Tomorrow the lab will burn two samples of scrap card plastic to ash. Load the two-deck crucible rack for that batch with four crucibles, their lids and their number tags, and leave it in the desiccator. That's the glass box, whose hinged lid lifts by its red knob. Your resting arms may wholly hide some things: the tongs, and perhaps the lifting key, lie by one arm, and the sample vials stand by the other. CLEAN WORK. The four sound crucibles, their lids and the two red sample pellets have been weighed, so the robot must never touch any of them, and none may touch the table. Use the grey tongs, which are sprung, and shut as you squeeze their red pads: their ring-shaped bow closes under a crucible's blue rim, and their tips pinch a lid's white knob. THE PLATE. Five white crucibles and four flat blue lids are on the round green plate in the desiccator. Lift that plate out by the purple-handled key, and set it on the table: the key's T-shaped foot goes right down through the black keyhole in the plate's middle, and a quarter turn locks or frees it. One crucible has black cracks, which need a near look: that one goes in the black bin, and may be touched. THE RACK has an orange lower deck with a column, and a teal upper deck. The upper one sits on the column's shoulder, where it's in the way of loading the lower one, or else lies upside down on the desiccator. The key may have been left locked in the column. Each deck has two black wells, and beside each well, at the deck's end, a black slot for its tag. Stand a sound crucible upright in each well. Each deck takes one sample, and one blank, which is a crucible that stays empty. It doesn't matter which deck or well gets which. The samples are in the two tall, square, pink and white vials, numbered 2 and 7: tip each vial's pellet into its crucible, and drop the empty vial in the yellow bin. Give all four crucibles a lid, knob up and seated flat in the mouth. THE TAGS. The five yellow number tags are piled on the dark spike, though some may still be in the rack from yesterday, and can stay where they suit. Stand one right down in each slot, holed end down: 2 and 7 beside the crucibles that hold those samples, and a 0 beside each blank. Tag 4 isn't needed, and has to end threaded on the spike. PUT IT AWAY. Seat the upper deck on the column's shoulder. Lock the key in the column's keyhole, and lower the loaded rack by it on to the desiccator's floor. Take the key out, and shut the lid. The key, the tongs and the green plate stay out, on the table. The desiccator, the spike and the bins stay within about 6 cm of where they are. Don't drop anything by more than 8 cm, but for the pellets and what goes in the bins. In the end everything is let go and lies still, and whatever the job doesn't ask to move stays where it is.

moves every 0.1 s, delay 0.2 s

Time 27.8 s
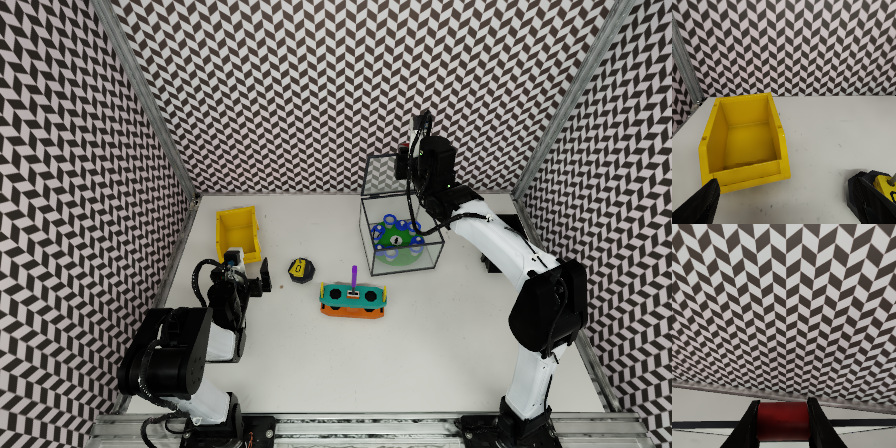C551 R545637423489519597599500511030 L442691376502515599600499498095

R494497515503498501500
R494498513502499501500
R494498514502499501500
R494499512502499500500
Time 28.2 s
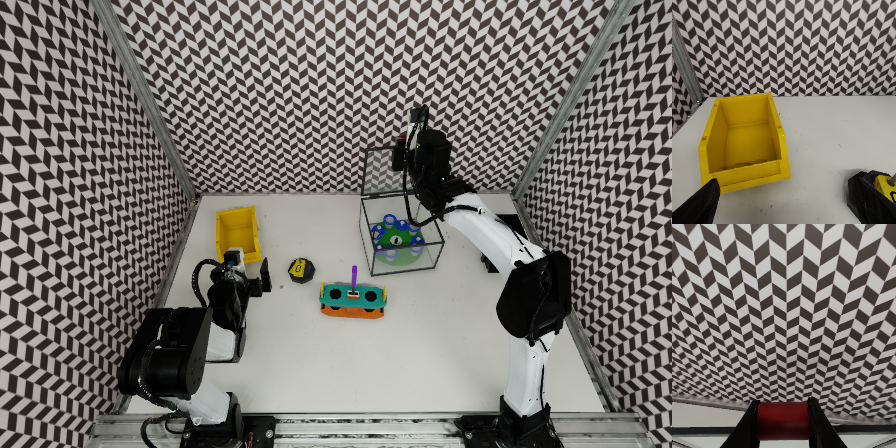C551 R544636430489515598599500511030 L442691376502515599600499498095

R494499510502499501500
R494499510
R495499510502499501500
R495499509
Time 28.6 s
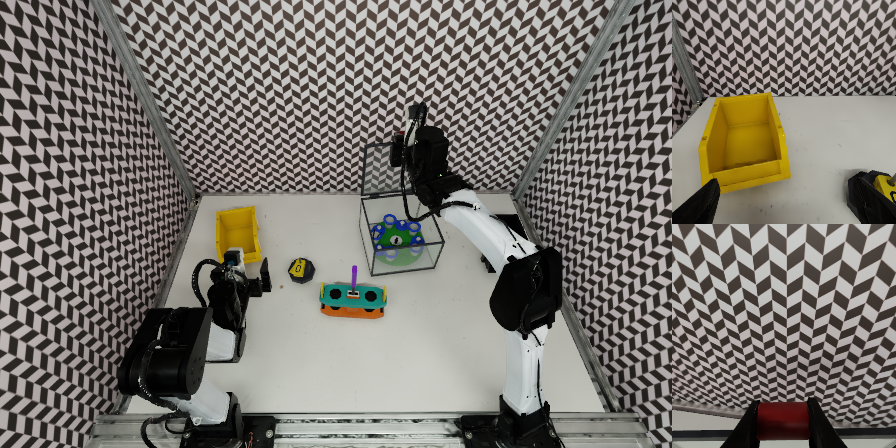C551 R544635434489514598599500511030 L442691376502515599600499498095

R495499505
R495500503
R496500501
R496500501
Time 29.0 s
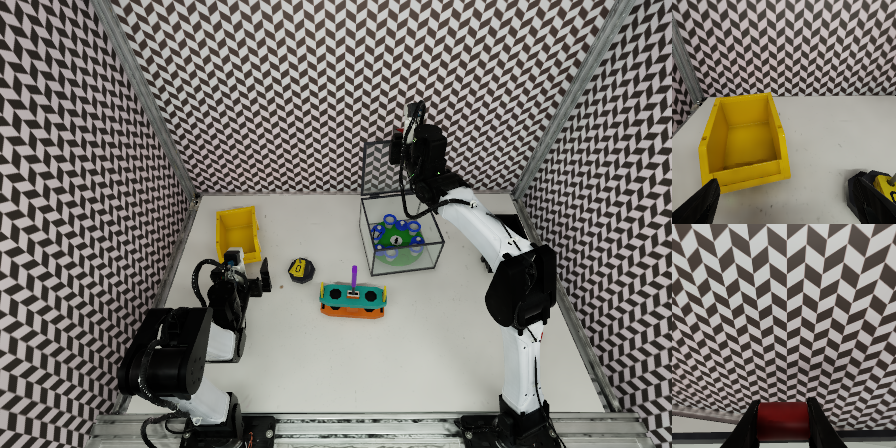C551 R543635436489513599599500511030 L442691376502515599600499498095

R496500501
R496500501
R497500501
R497499501
R498500501
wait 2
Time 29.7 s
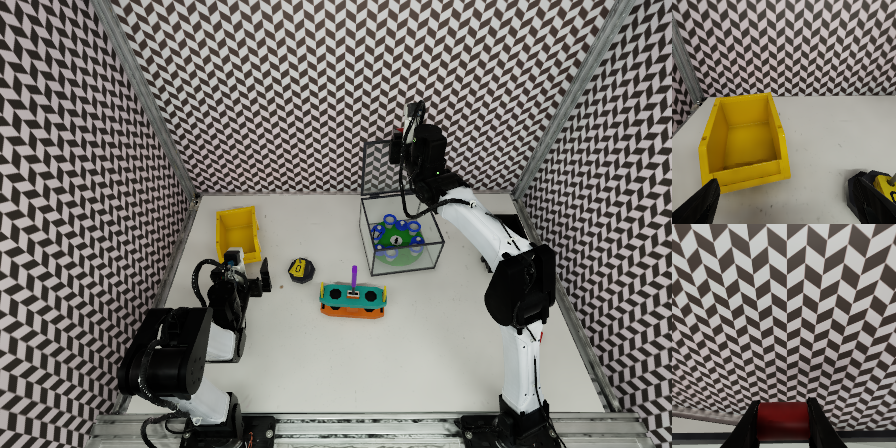C551 R543635436489512599599500511030 L442691376502515599600499498095

hold
R499500500500499500522
R499500500500499500522
R500499500500500500515
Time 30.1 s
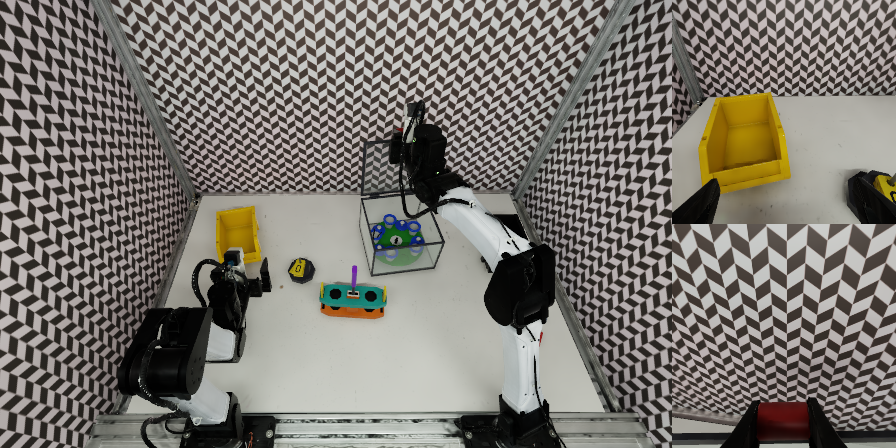C551 R543635436488512599599500512033 L442691376502515599600499498095

hold
R502498499
R502499499
R504498485
R505496470
R507495463
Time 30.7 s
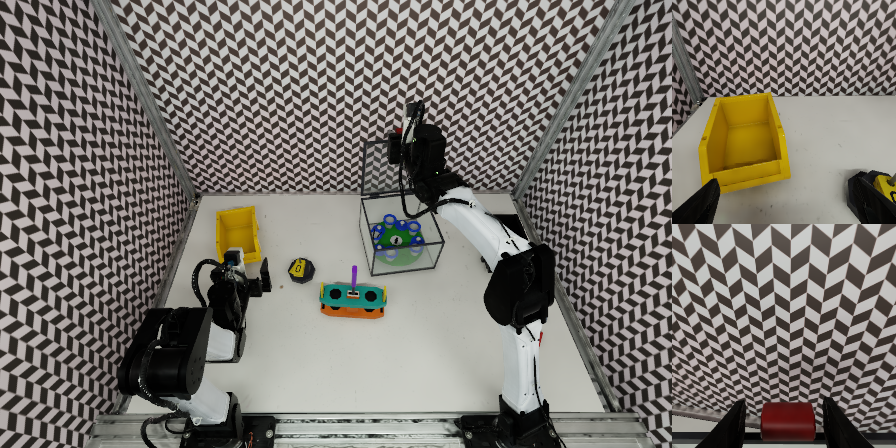C551 R542636436487512598599500513051 L442691376502515599600499498095

R504493458500493498500
R500494459500486498500
R496501457500479497500
R492504455500475496500
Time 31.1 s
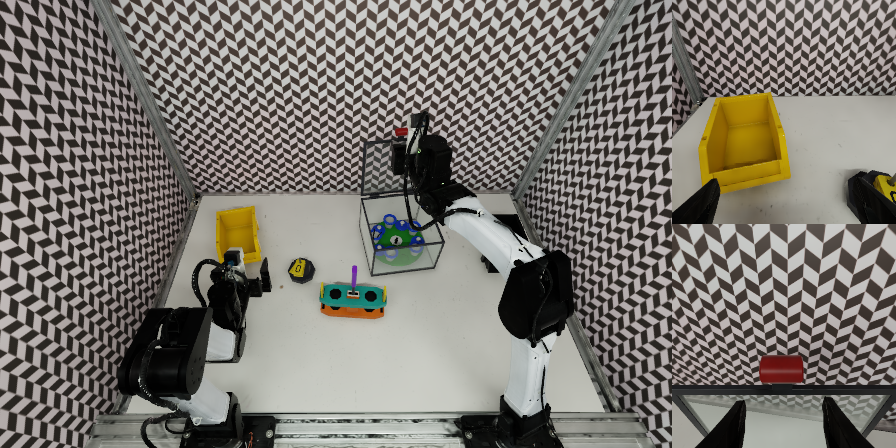C551 R544639428485515598599500515051 L442691376502515599600499498095

R494499465501481497500
R493500465502481497500
R491503461502479497500
R493506461501481497500
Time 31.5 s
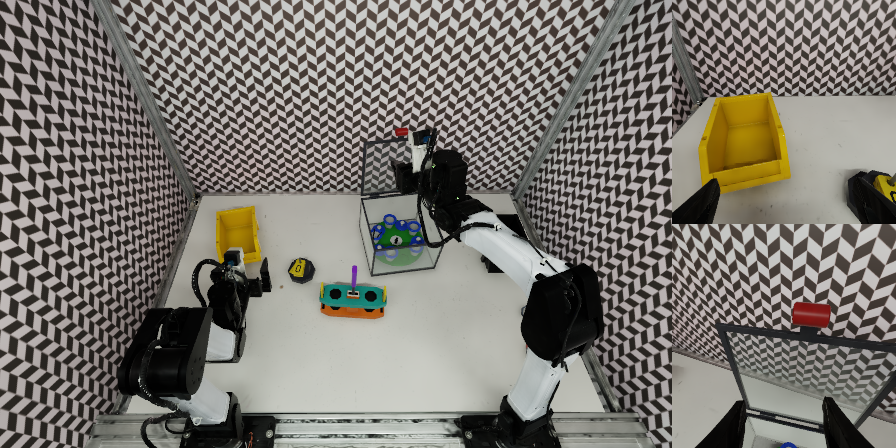C551 R542644417467520592594499534051 L442691376502515599600499498095

R494506459501481497500
R493505457502480497500
R493507458502481497500
R494509457501480497496
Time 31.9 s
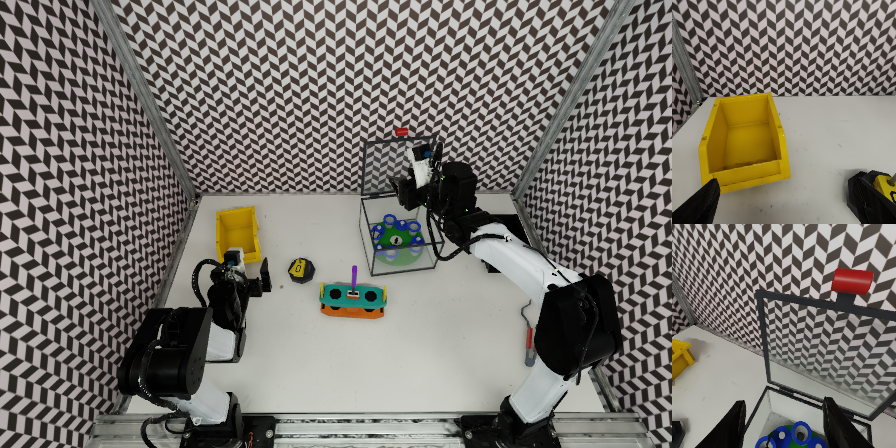C551 R540649407452524584587499550051 L442691376502515599600499498095

R493510456501479497500
R494511457501481497500
R493512455501480497500
R492514453500479497500
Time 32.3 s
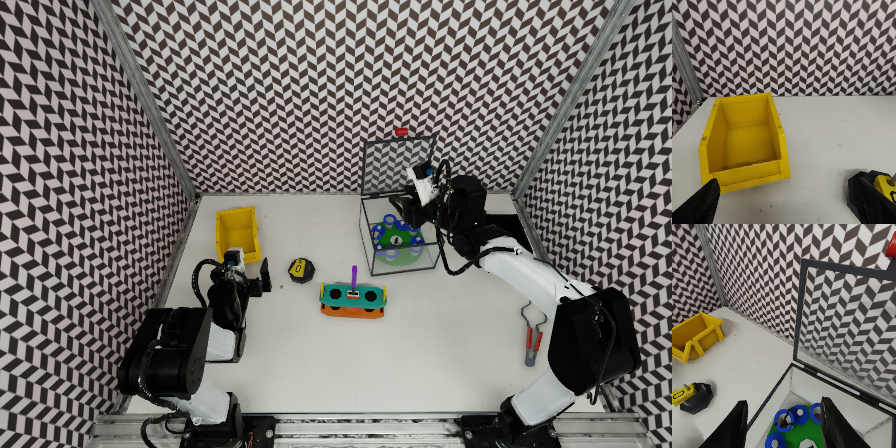C551 R539654396438527574576499565048 L442691376502516599600499498095

R494514455500480497500
R494517453500480497500
R494520451499479496500
R495520454498480496500
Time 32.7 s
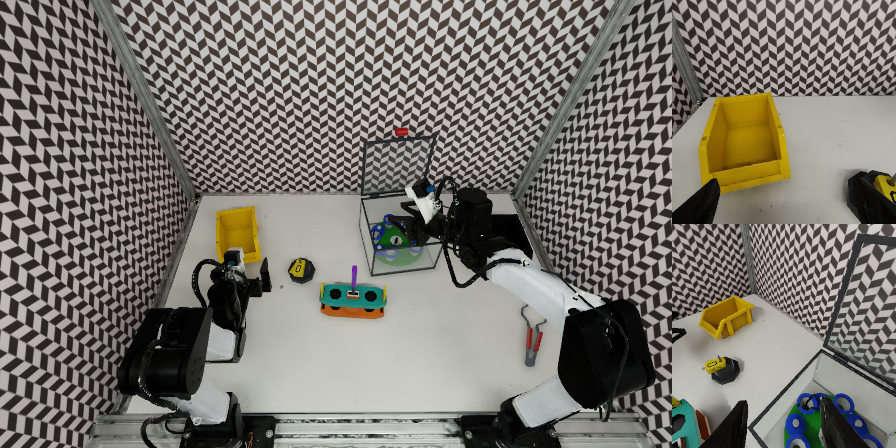C551 R537659385427529561564498577048 L442691376502516599600499498095

R495520453498479496500
R496522451497478496500
R497521454497480496500
R497520456497481497500
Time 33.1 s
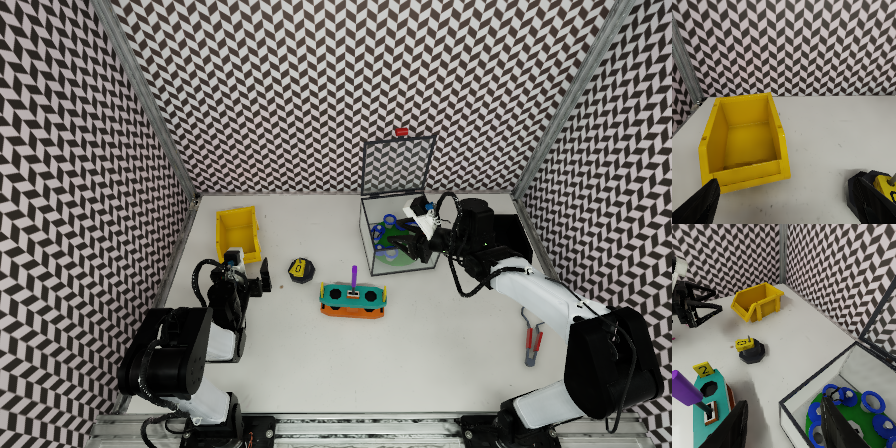C551 R535665375418532547549497587048 L442691376502516599600499498095

R498518459497483497500
R499516462497484498500
R499514465497486498500
R500511470497488499500
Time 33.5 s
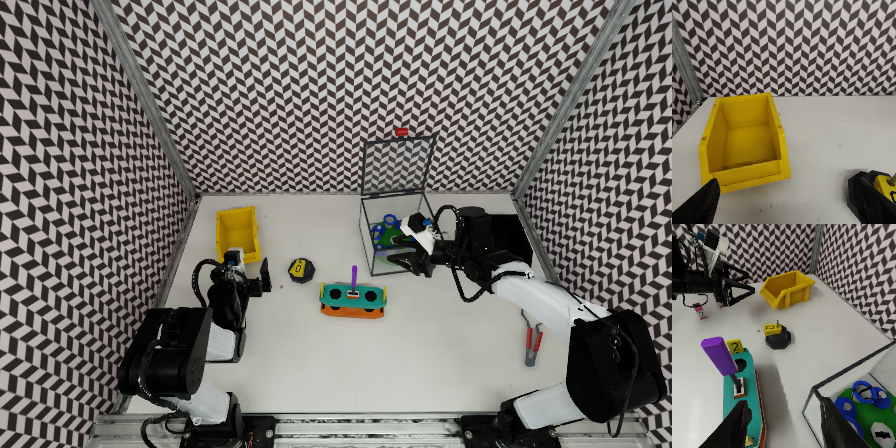C551 R533670366412536532534498594048 L442691376502516599600499498095

R501510472496488498500
R501510474496488498500
R501509476496488498500
R500506479497489499500
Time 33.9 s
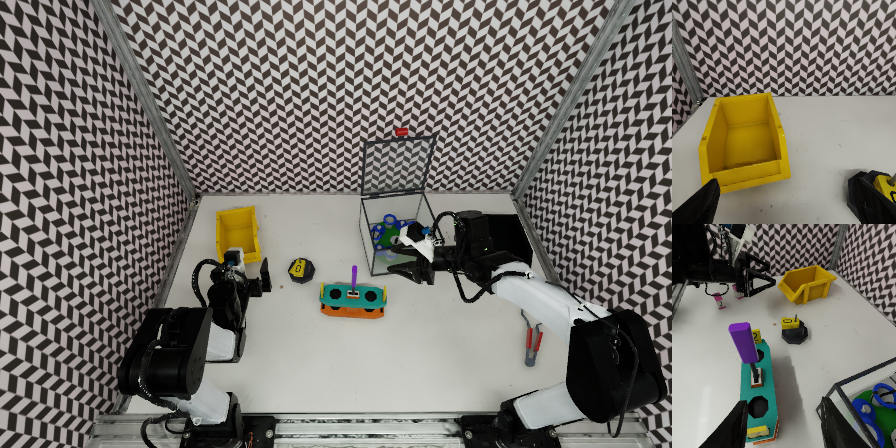C551 R533673360410538523524499597048 L442691376502516599600499498095

R500506481497489499500
R500507481496489499500
R500505484496491500500
R501503486496494500500
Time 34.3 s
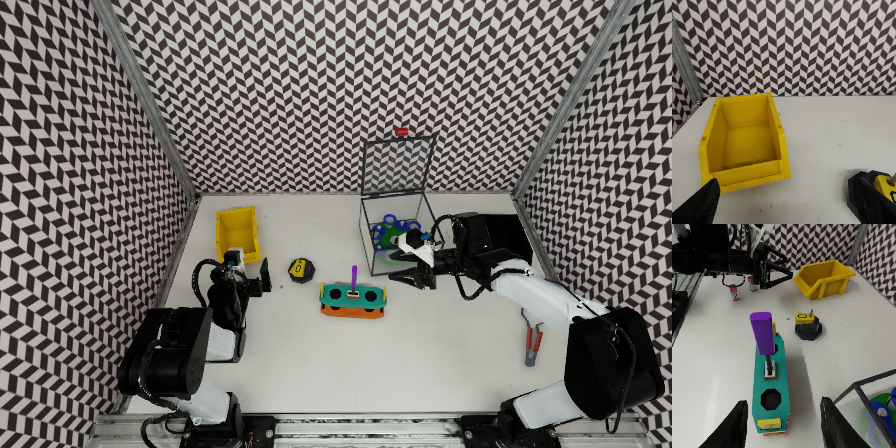C551 R532674357409540515515499599048 L442691376502516599600499498095

R501502487496496501500
R501500489497497501500
R501499490497497501500
R501499491497497501500
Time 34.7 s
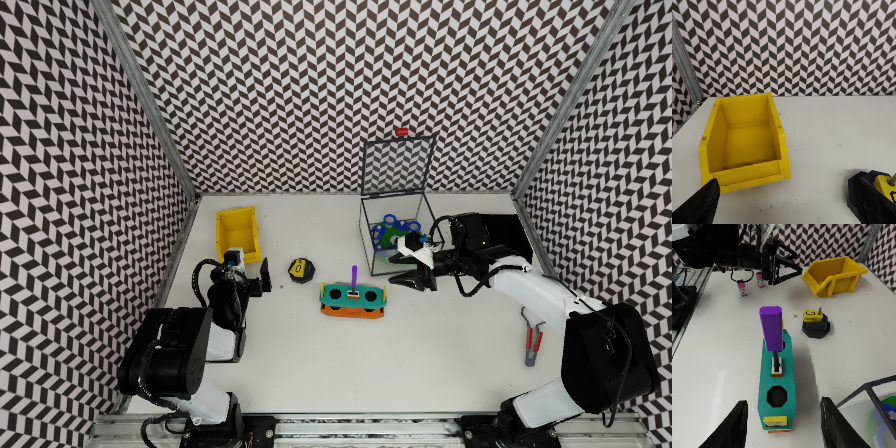C551 R532676355409541511512500599048 L442691376502516599600499498095

R501499492498498501500
R501498495
R501498497
R501498498
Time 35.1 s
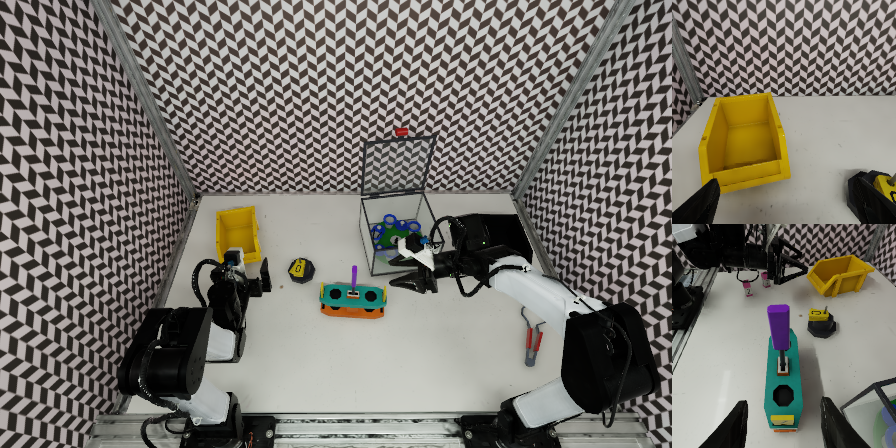C551 R532676353409541508509502600048 L442691376502516599600499498095

R501499499
R500498499
hold
hold
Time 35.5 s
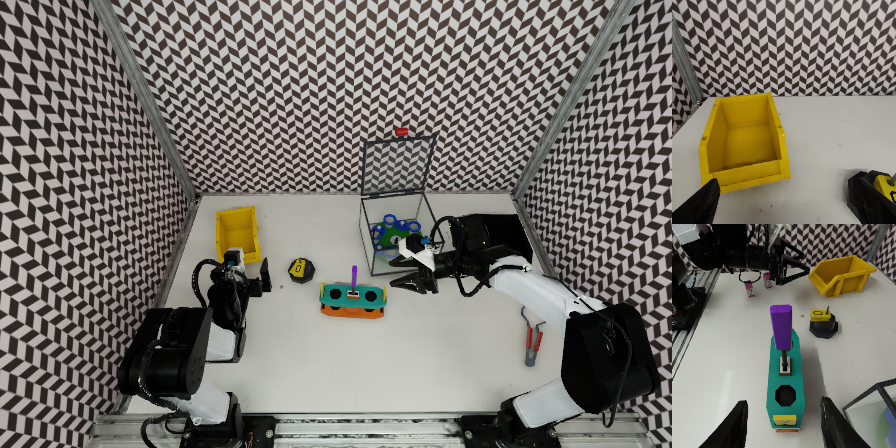C551 R532676353409540507509503600048 L442691376502516599600499498095

hold
hold
R500502500
R500502500
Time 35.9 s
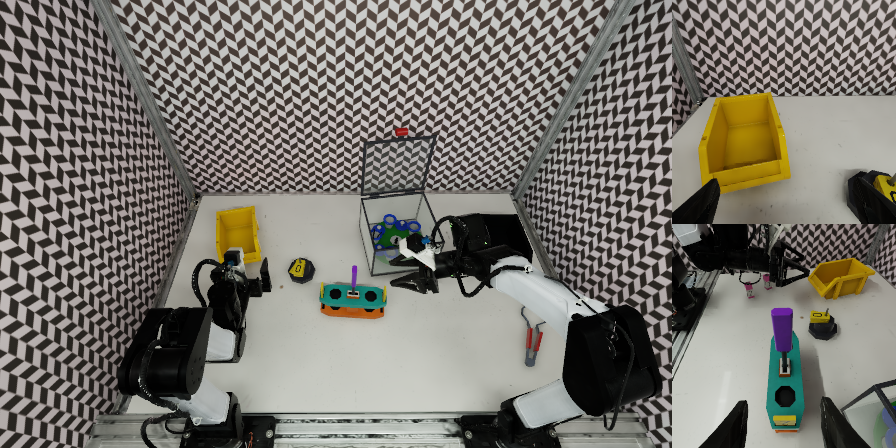C551 R532675353409540508509502600048 L442691376502516599600499498095

R485501500
R470500500500501498500
R473501501
R472503503501502497500
R475504508501504497500
R475505509501504497500
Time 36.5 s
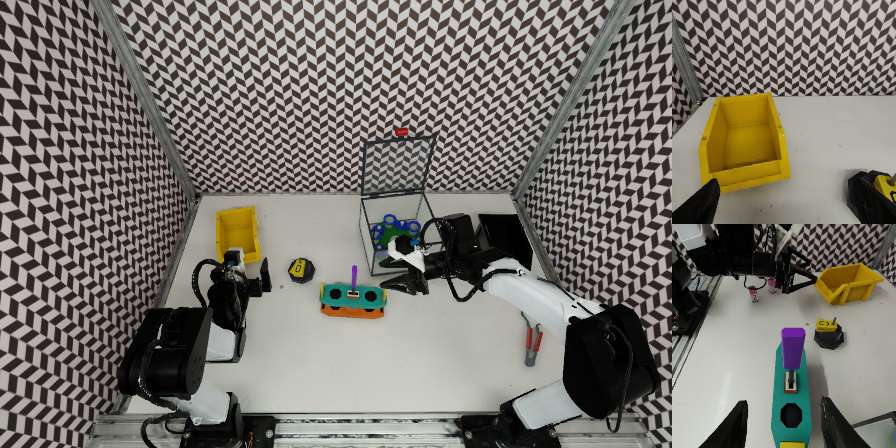C551 R526674351409540506507501600048 L442691376502516599600499498095

R475508509500504498500
R480509512500504498500
R482508513501504499500
R486507511501503499500
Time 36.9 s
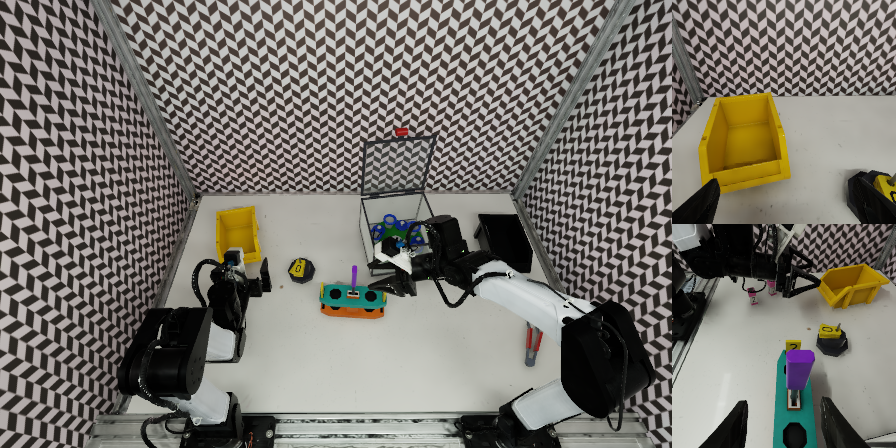C551 R519675351409541507507500600048 L442691376502516599600499498095

R487505510501503499500
R488505510501503499500
R487506509
R487507509
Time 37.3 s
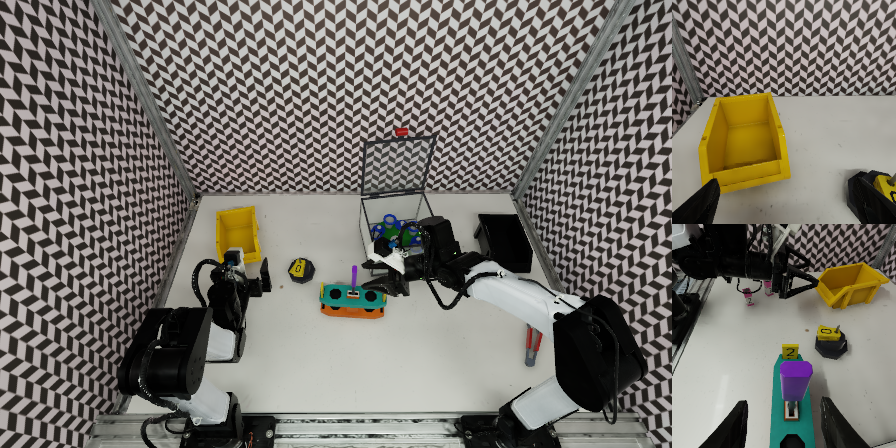C551 R516676352409542508509500600048 L442691376502516599600499498095

R487507509
R489505509
R491504509
R493502508
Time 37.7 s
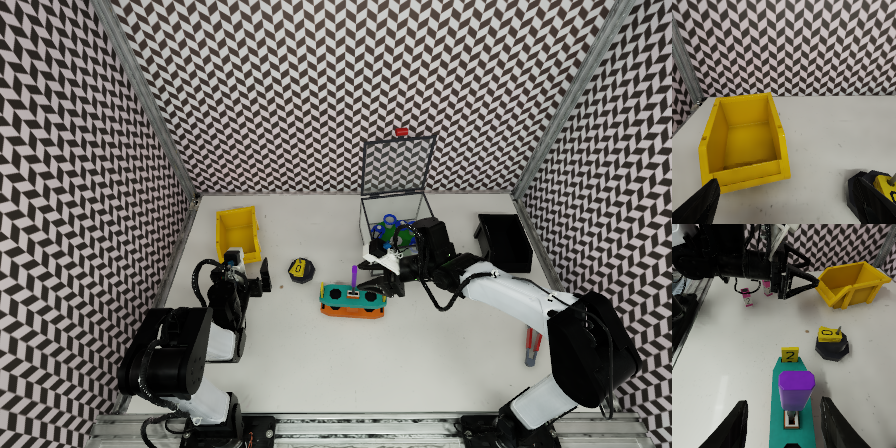C551 R514678352410542508509501600048 L442691376502516599600499498095

R493502508
R493502507
R494502507
R495502506
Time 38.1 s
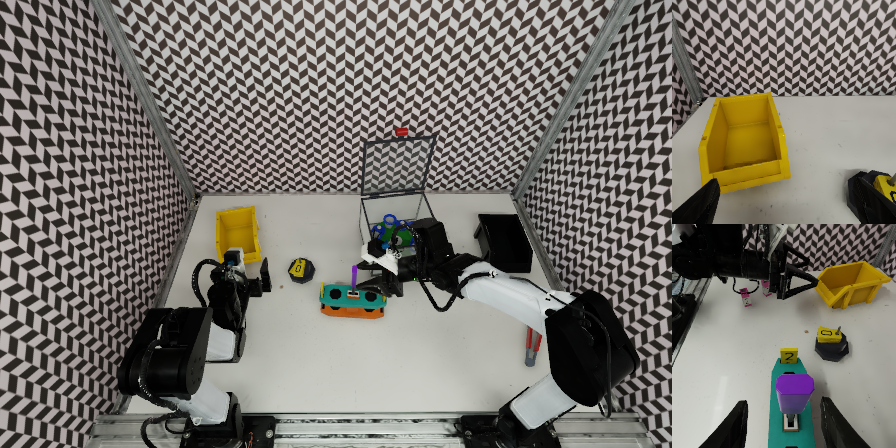C551 R513678352410542508510500600048 L442691376502516599600499498095

R497500505
R498499503
hold
hold
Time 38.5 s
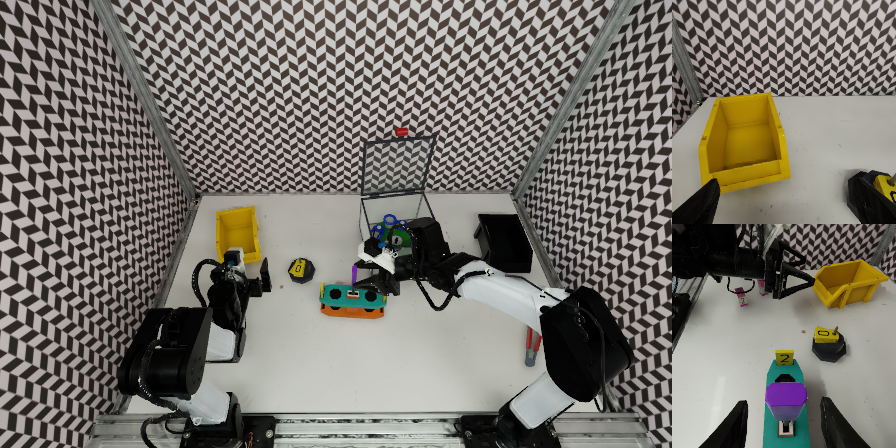C551 R512679354410543510511500599048 L442691376502516599600499498095

hold
hold
R500500499500500500460
R500500499500500500460
R500500499500500500479
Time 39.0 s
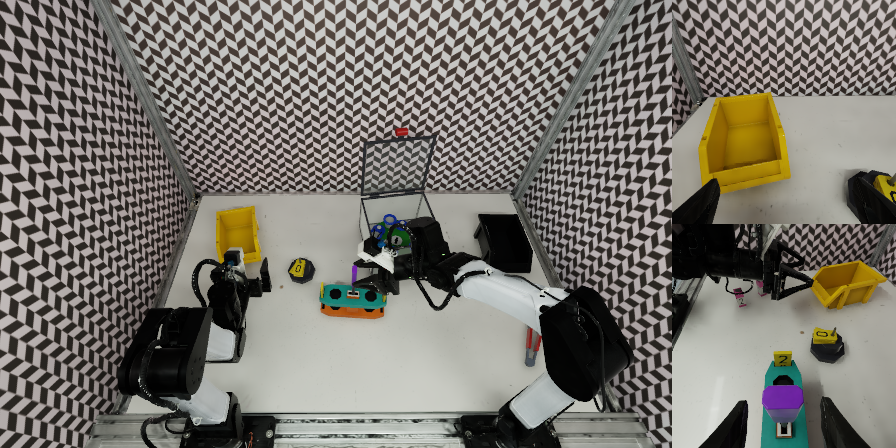C551 R512678354410543510511499599038 L442691376502516599600499498095

R501500499500500500487
R501500499500500500487
R501500500500500500487
R501500499499508501490
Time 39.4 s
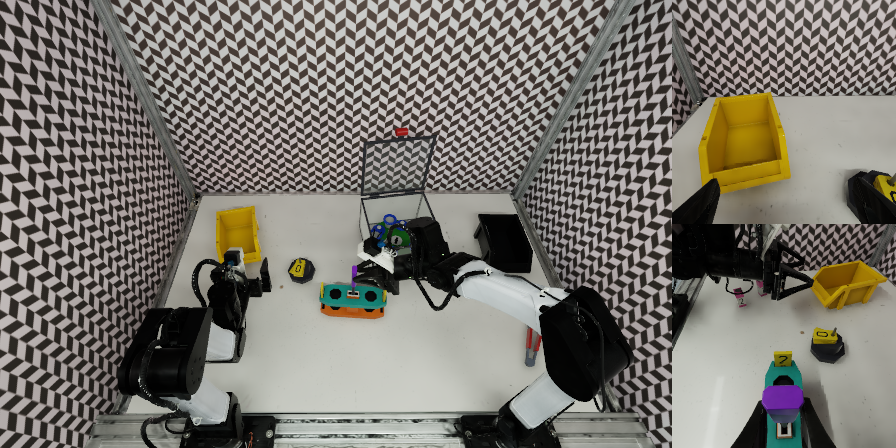C551 R511678354410543510511499599021 L442691376502516599600499498095

R501499499499516502490
R502499498499522502490
R503499500499526502490
R503499501498528502490
R503499502497529502490
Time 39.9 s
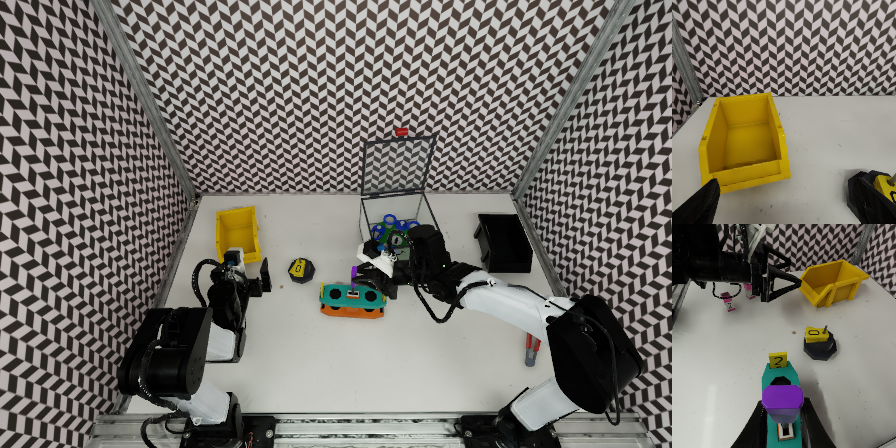C551 R511678354412542523524498597021 L442691376502516599600499498095

R503499502497530502490
R505499503497530502490
R506499503498531502490
R508499504499531502490
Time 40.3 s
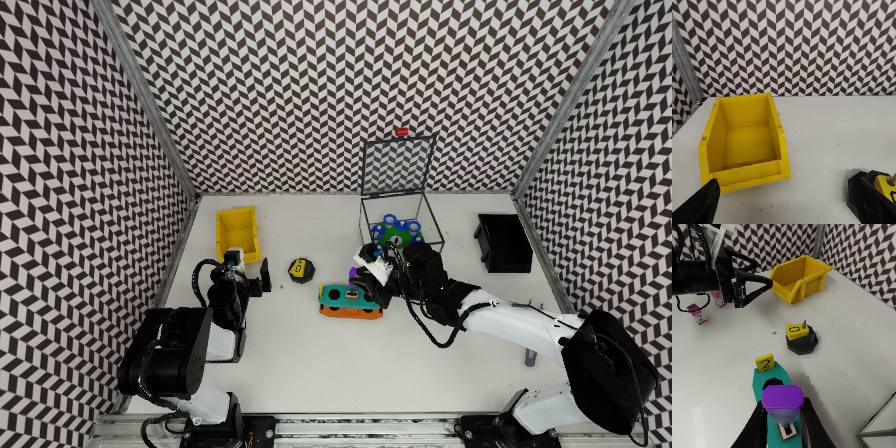C551 R510678353421542544548499587021 L442691376502516599600499498095

R509499504499532503490
R510499505499532503490
R511499505499532503490
R511500506499532503490
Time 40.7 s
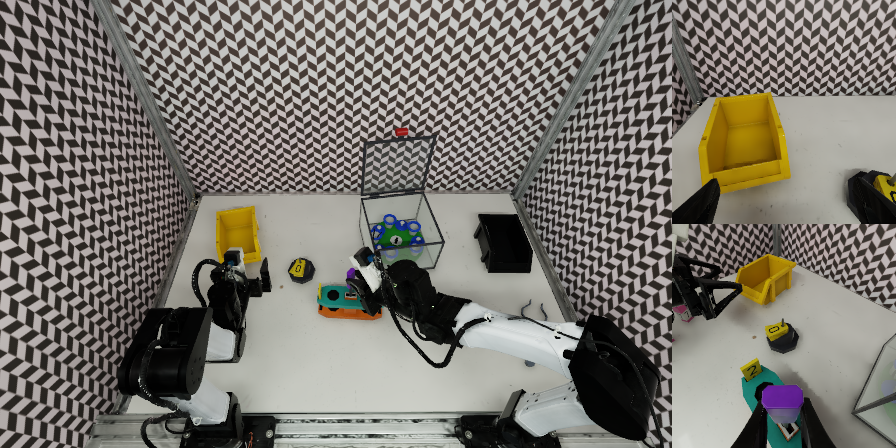C551 R509678353436542564570498571021 L442691376502516599600499498095

R510500508499533502490
R510500508499533501490
R510499506500533501490
R511499506500532501490
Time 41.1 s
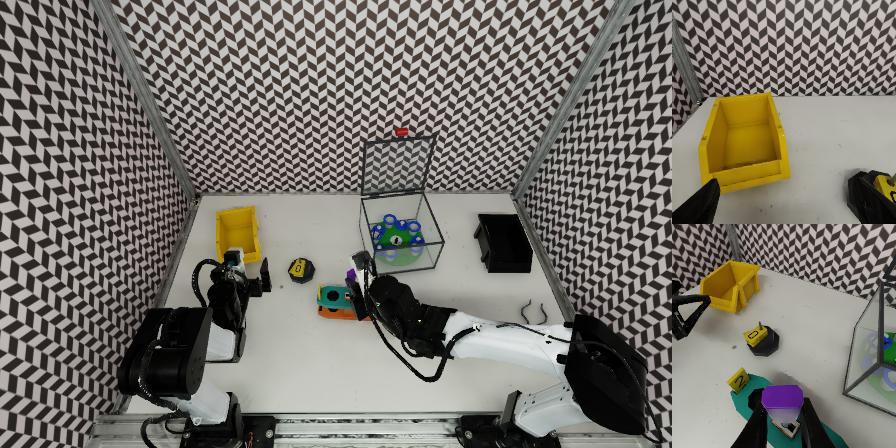C551 R509678353455542579587500549021 L442691376502516599600499498095

R511499505500532502490
R512499505501533502490
R513499504501533501490
R514499503501533501490
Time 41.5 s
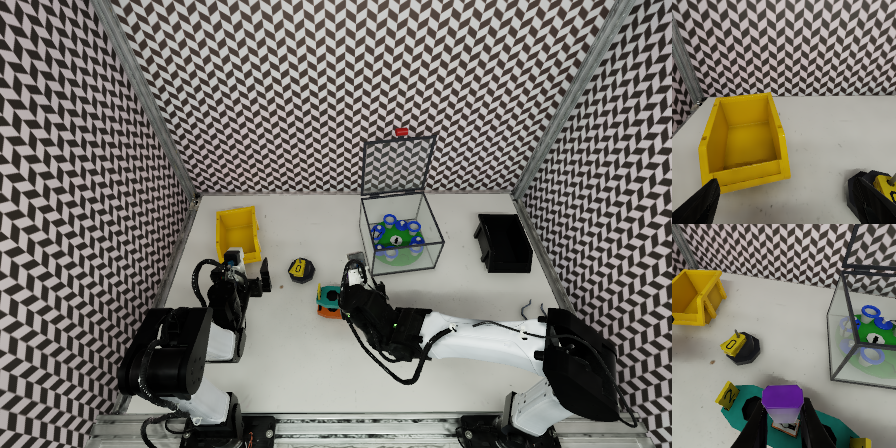C551 R509678354479543588597500524021 L442691376502516599600499498095

R515499502502525500490
R516499501502516500490
R517499500502510499490
R514499501502506497490
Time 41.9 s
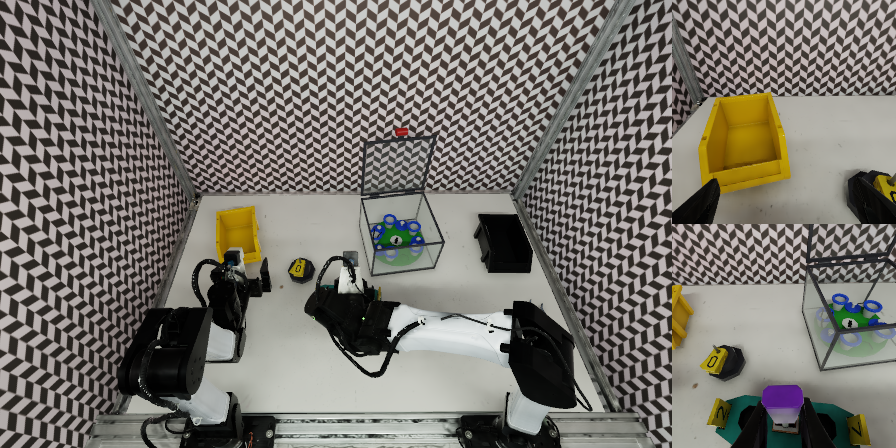C551 R508678355500543590600502499021 L442691376502516599600499498095

R512498501502505496490
R512498501502504495490
R511498501502504495490
R509499502502503495490
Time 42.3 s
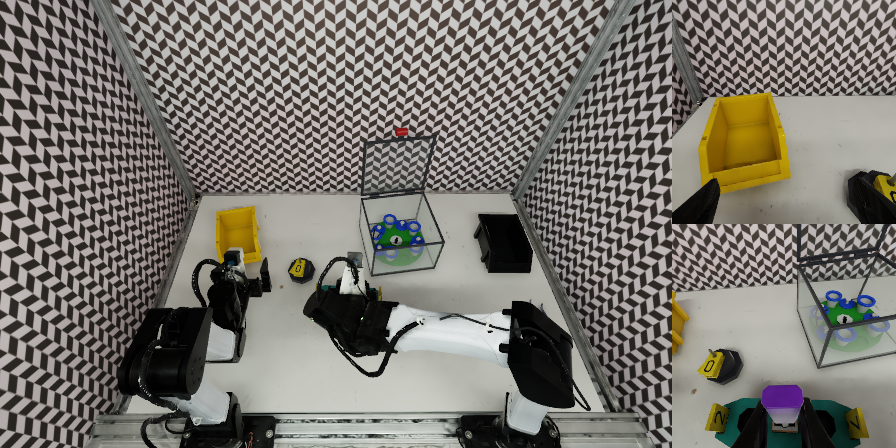C551 R509678354503543590600504494021 L442691376502516599600499498095

R507499502502502496490
R504499502
R502499501
hold
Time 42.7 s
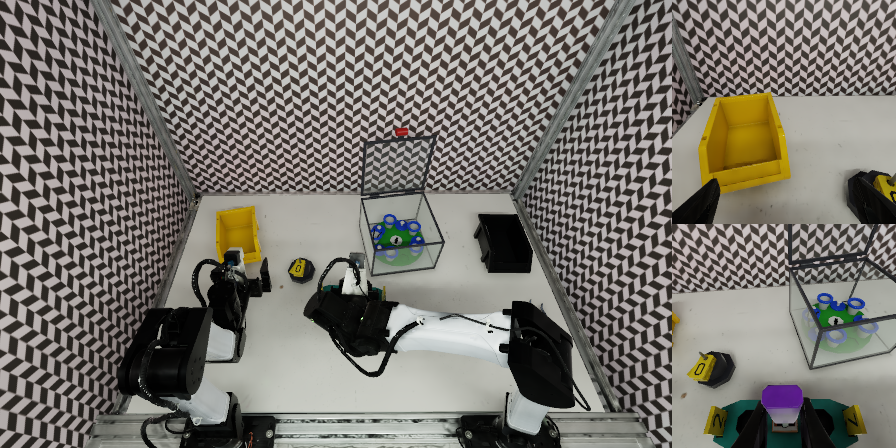C551 R511678354507541591600502492021 L442691376502516599600499498095

hold
hold
R499500500
R498499500
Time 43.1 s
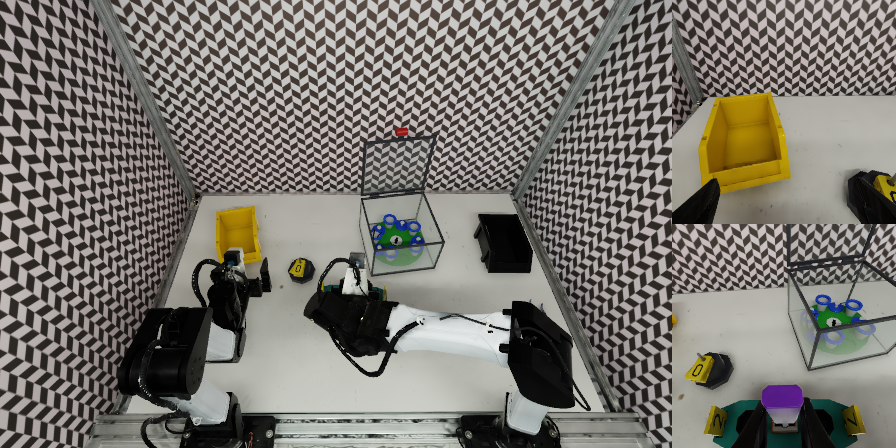C551 R512678354508541591600501491021 L442691376502516599600499498095

R498499499
R499498500
R499497500
R499496500
R499496500
R498495500
R498494500
R498493500
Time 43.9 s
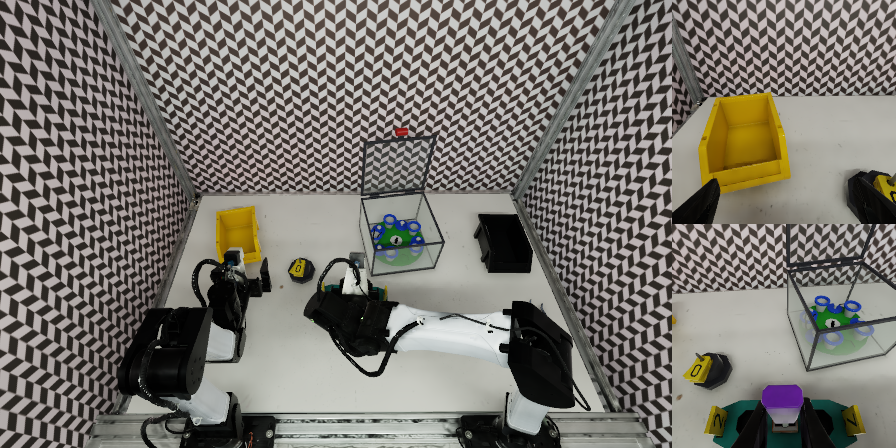C551 R512678354508541591600500491021 L442691376502516599600499498095

R498494501
R498494502
R498494503
R497494502
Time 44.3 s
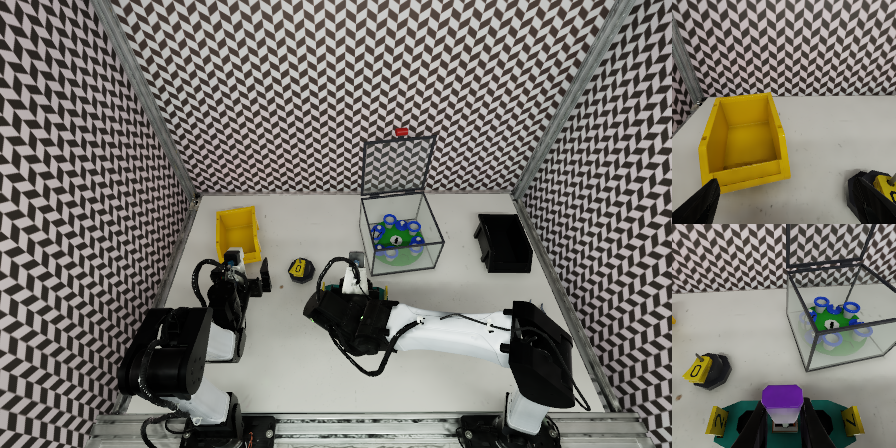C551 R512677354508541591600499491021 L442691376502516599600499498095

R496494500
R496494497
R496494497
R497494497
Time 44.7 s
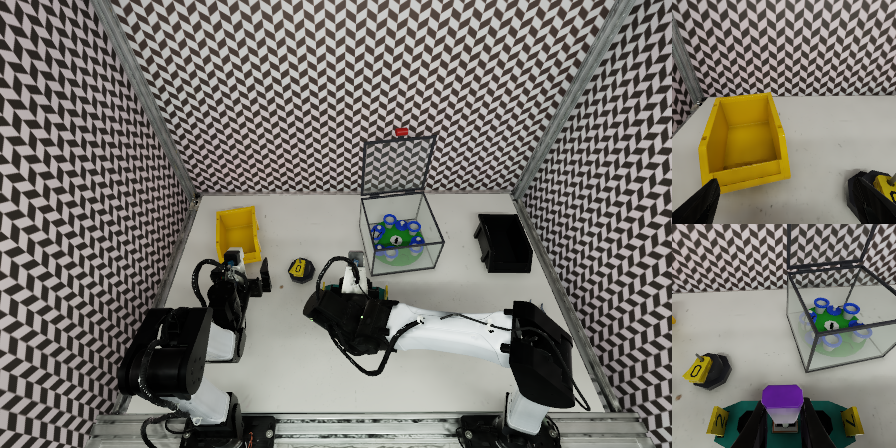C551 R512677355508541591600498492021 L442691376502516599600499498095

R498494499
R498494501500500503490
R497494501500500503490
R497494501500499503490
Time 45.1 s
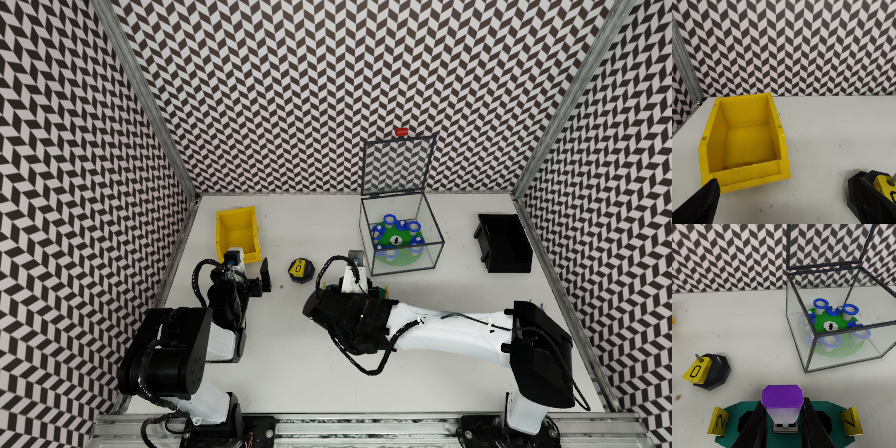C551 R512676355509541591600498491021 L442691376502516599600499498095

R497494500500499503490
R497494500500499503490
R497495500500499503490
R497495500500499503490
R497495500500500503490
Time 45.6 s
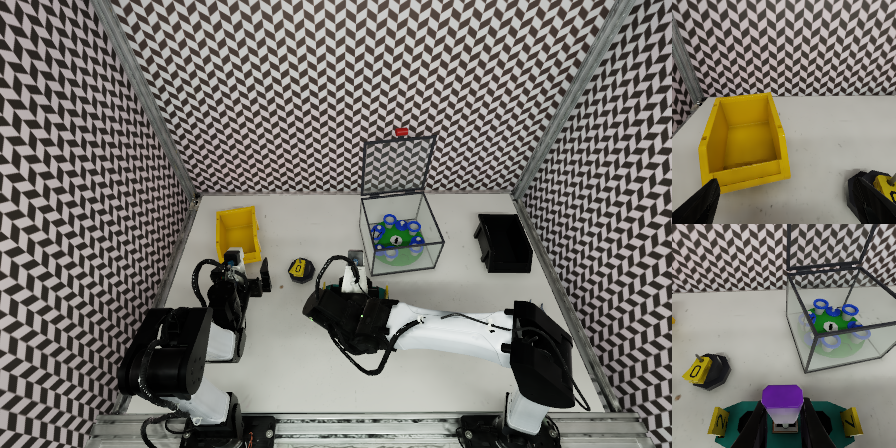C551 R512676355509540591600498492021 L442691376502516599600499498095

R497495500500500504490
R497495500500500503490
R498497500499500503490
R498497500499500503490
R498498500500500503490
R498499500500500503490
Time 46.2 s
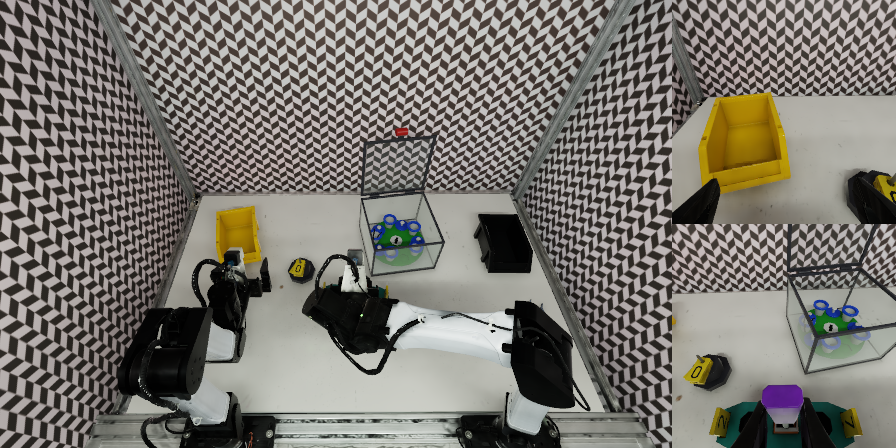C551 R512675355509540591600497492021 L442691376502516599600499498095

R498499500500500503490
R498499500500500503490
R498499500
hold
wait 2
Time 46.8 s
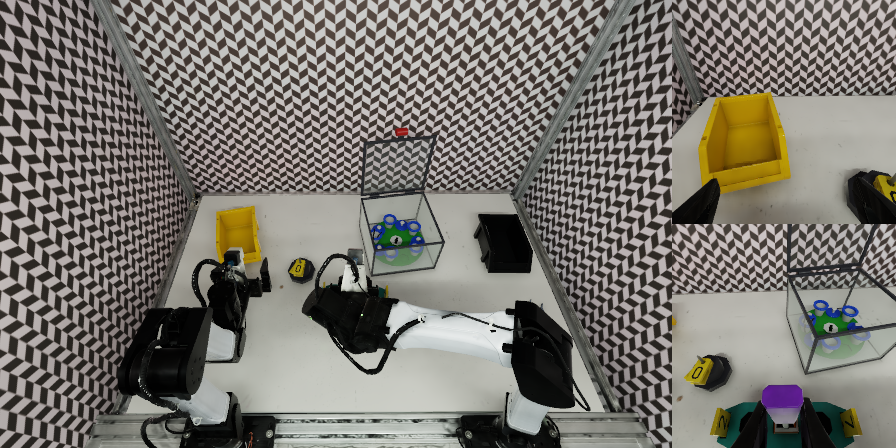C551 R512675355509540591600498492021 L442691376502516599600499498095

hold
hold
hold
hold
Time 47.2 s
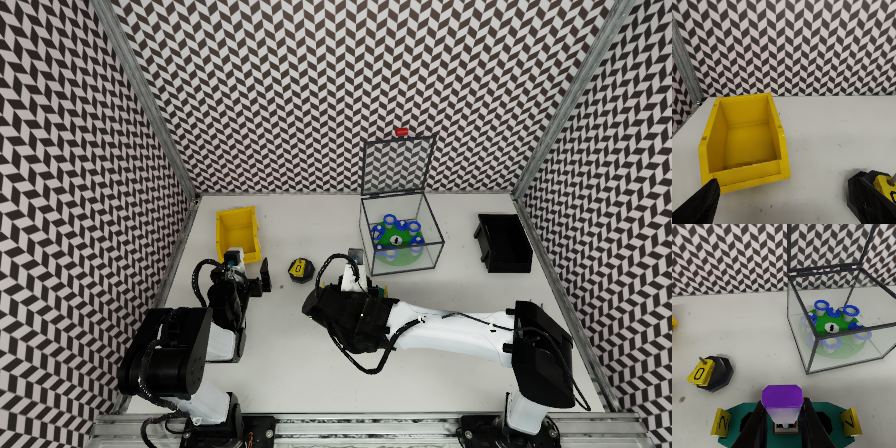C551 R511675355508540591600499491021 L442691376502516599600499498095

hold
hold
hold
hold
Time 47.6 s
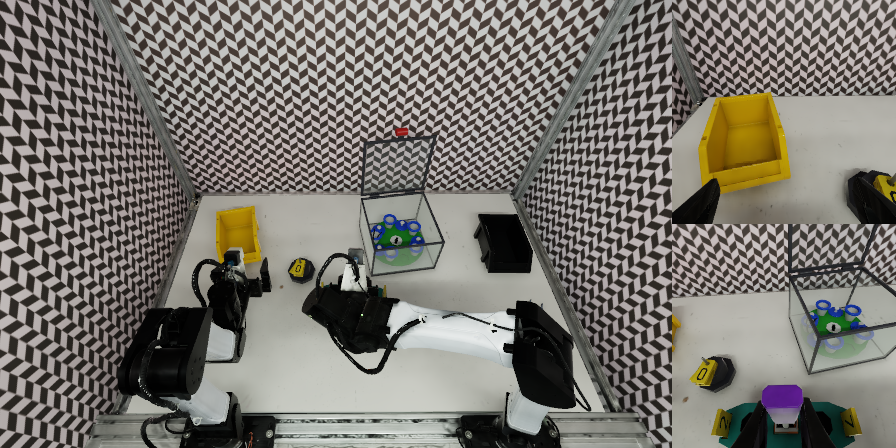C551 R511674355507540591600501492021 L442691376502516599600499498095

R501495499
R501489499
R501484499
R502479499
R502478499
R503479498
R503476499499495497490
